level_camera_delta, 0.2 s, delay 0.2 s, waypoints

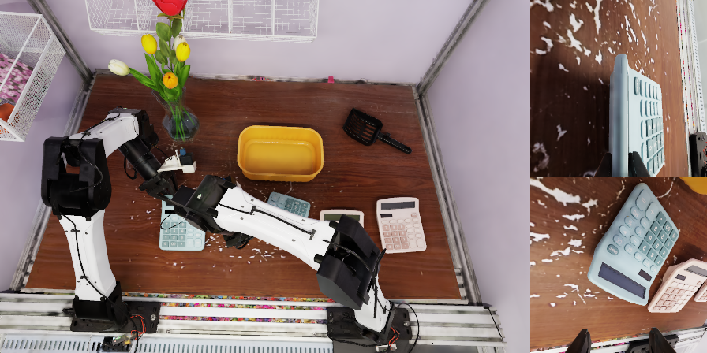R 0 715 215, 39 90 18, 83 -43 35, 45. L -222 789 311, 55 61 -57, -2 -67 -74, 14. Camera 840, 2 90 44, 100 -2 0

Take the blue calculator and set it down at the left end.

R509520495508476474501 L497510500498501499532
